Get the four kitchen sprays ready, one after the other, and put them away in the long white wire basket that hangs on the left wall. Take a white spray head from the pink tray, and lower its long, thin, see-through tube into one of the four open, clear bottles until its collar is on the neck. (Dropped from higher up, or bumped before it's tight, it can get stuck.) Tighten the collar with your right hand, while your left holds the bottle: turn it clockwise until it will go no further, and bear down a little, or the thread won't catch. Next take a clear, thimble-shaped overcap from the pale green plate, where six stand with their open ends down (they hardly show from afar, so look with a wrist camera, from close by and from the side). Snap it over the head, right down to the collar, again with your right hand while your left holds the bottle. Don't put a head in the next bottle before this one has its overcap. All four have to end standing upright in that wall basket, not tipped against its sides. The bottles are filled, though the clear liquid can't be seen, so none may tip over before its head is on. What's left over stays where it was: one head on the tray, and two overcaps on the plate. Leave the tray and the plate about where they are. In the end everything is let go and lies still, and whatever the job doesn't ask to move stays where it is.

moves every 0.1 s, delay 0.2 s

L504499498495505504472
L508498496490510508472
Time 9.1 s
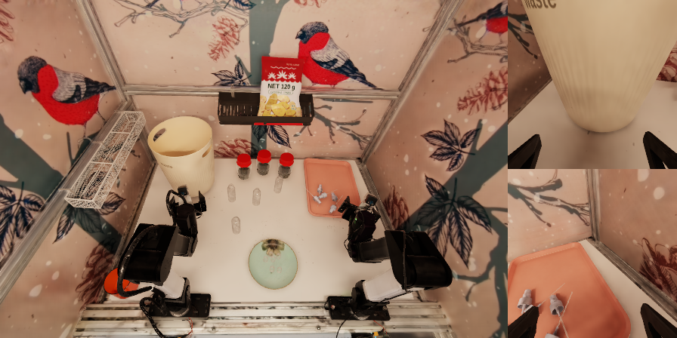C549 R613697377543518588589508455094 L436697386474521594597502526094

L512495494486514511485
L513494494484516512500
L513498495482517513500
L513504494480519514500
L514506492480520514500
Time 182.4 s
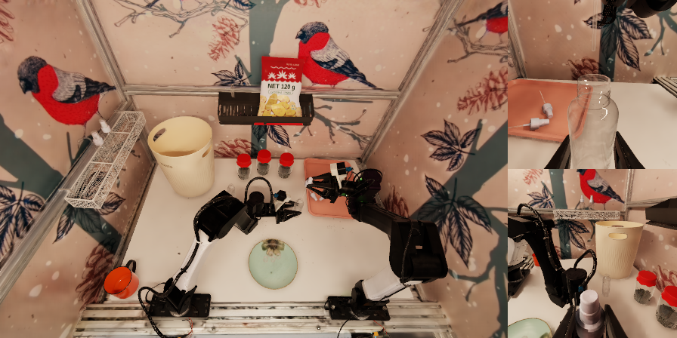C549 R552659372401497517517499599025 L551702371600500505505498400035

R500503500
R500502500
R500502500
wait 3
R499494499
R498487499
R498487499
R497478499501500502490 L500493500
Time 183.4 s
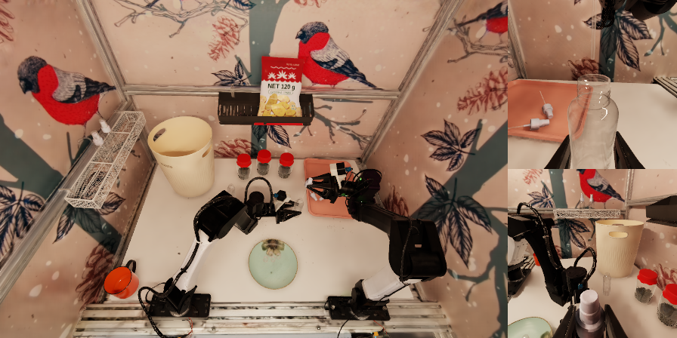C549 R552660372401497516516501599025 L551702371600499505505498400035

R496469498503500502490 L500486500
R496470498505501502490 L500483500
R498474499506501501490 L500480500
R498479498506501501490 L500479500
R498481499506501501490 L500481500
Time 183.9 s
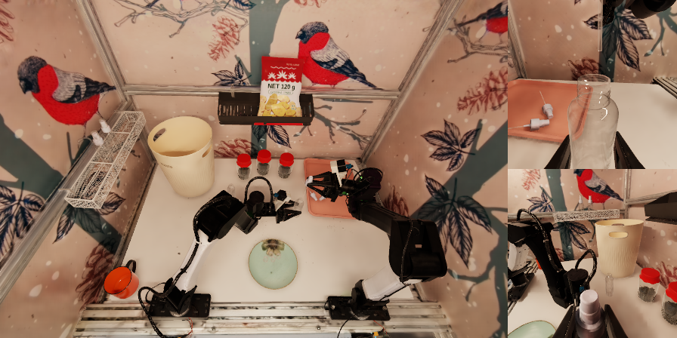C549 R552658372401497516516506598025 L551701371600500505505498400035

R498482499506501501490 L500483500
R498483499506501501490 L500487500
R498485499505501500490 L500489499
R498488498504500500490 L500491499
R498494499 L500491499
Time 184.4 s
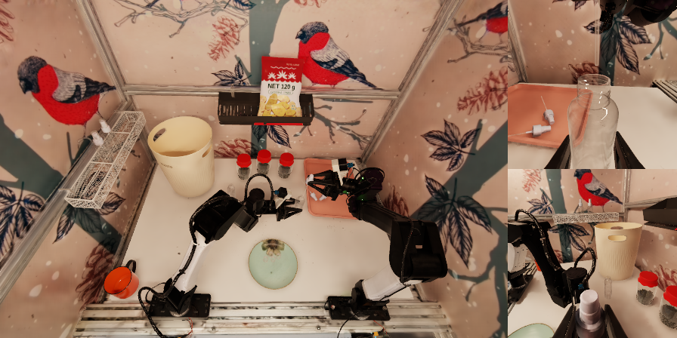C549 R552655372402495517517504598025 L551697371600499505505498400035

L500491500
R499504501 L499491500
R500505501 L499491500
R500504501 L499494500
R500504501
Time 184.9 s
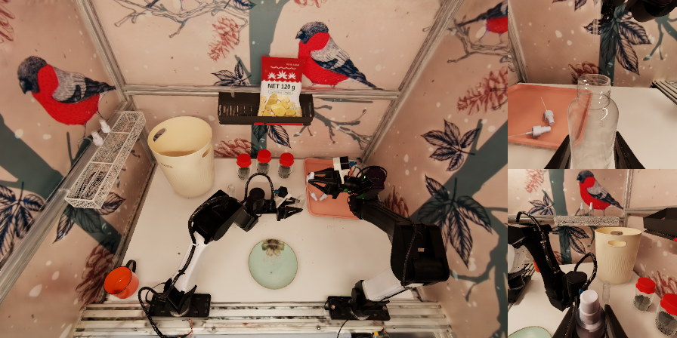C549 R552652372402495517517500599025 L551696371600500505505498400035

R500504501 L500503500
R500504501 L500504500
R500504501 L500503500
R500503501 L500502500
R500503501
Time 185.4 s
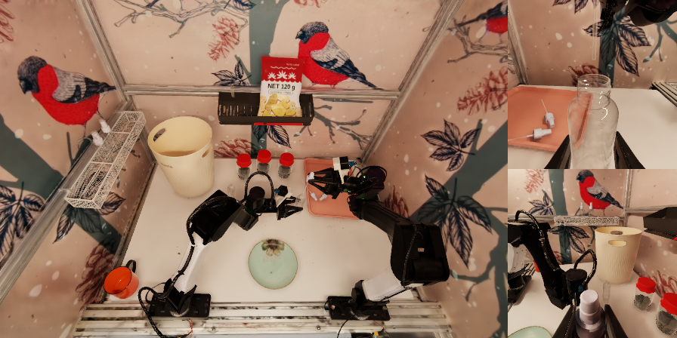C549 R552652372402495517517500599025 L551694371600499505505498400035

R500503501
R500502500
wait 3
R500508499
R500514499
R500523499
R500527499
R501528498
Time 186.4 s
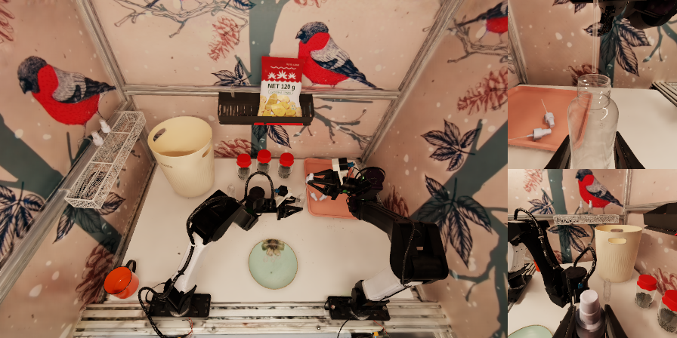C549 R552655372402495517517502599025 L551694371600499505505498400035

R501525498504500500490
R501520497505500500490
R501510497505500500490
R501507497505500500490
R501506497504500500490
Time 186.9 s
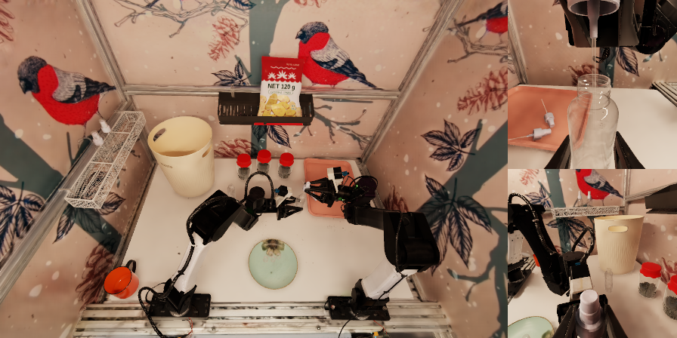C549 R552667372402495517517505598025 L551694371600499505505498400035

R501509498
R501510498
R501509498
R501509498
R501509498
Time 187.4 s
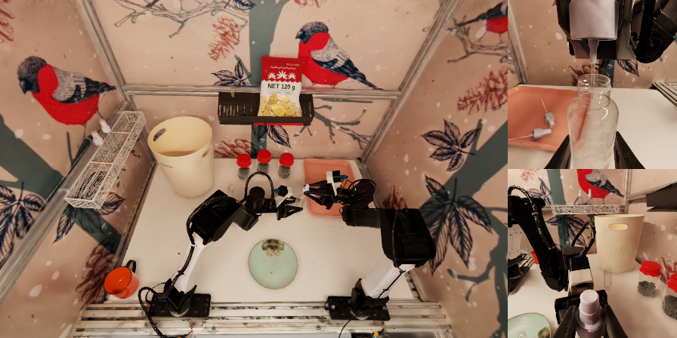C549 R552670372402495517517503599025 L551694371600499505505498400035

R501507498
R501504497
R501501497
R501500498
R501500498
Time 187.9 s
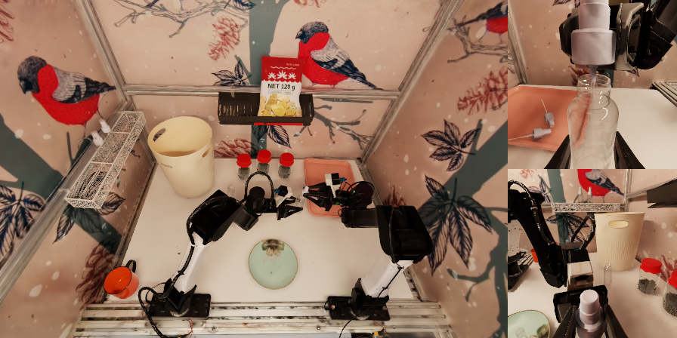C549 R552673372402495517517502599025 L551694371600499505505498400035

R501500498
R501501498
hold
hold
hold
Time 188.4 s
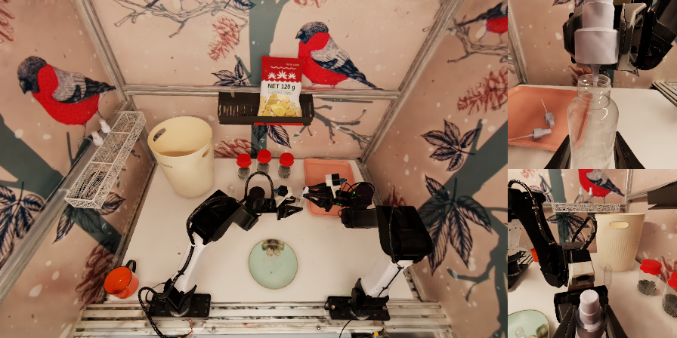C549 R552673372402495517517501599025 L551694371600499505505498400035

hold
R498502500
R495503499
R493505499
R494505500
R495503501
R497502502
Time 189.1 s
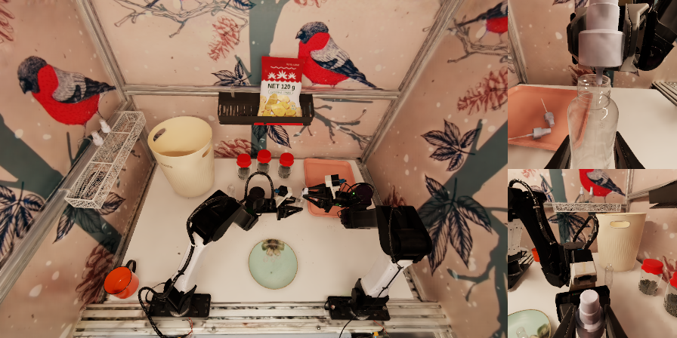C549 R551673371401495516516501599025 L551694371600500505505498400035

R498501503
R498501502
R498501502
R499501502
hold
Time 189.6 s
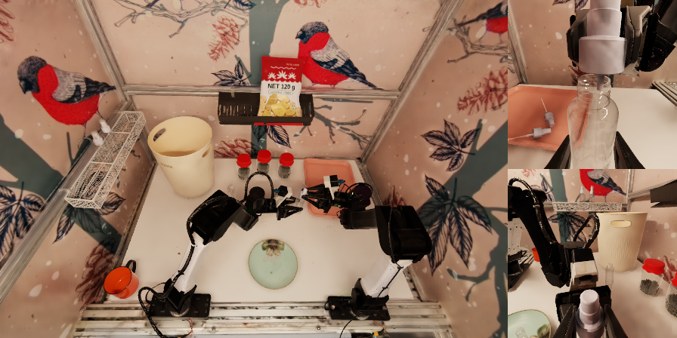C549 R550674371401495516516501599025 L551694371600500505505498400035

hold
hold
hold
hold
R500503501
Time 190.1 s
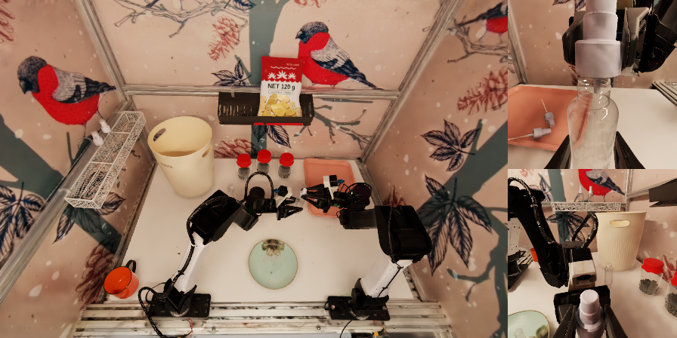C549 R550674371402495517517502599025 L551694371600500505505498400035

R500506501498500500490
R500508502
R500508502497500500490
R500509502
R500510501497499500490
R500508501 L500498500
R500506500 L500496500
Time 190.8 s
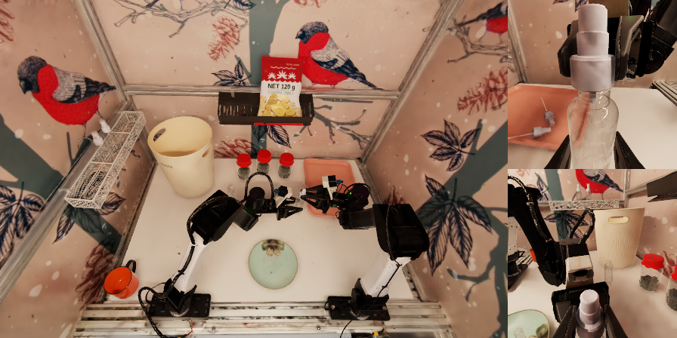C549 R550677372402495518518505598025 L551695371600500505505498400035

R499503499 L500493500
R500503499 L501493499
L501494499
L501494499
L501495499
